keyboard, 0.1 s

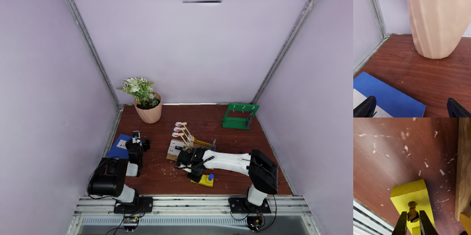R 101 834 262, 5 100 2, 48 -4 87, 14. L -257 789 482, -18 28 94, 98 8 17, 86. Camera 884, -1 77 64, 100 1 0

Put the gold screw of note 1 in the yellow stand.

R> x14
